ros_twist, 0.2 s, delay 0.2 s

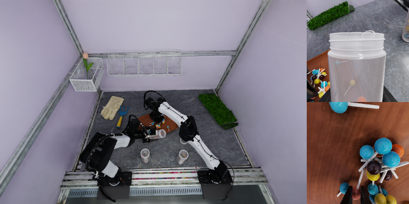R 382 44 25, 3 3 -100, -70 -72 -4, 13. L 246 48 82, 16 -90 -40, -95 -3 -31, 55. Camera -130 74 894, 64 -1 -77, -2 -100 0

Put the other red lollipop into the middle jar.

right_twist: {linear: {x: -0.077, y: -0.030, z: 0.265}, angular: {x: 0.69, y: -0.44, z: -0.24}}
right_gripper: {position: 0.007}
left_twist: {linear: {x: 0.000, y: 0.000, z: 0.000}, angular: {x: 0.00, y: 0.00, z: 0.00}}
left_gripper: {position: 0.040}
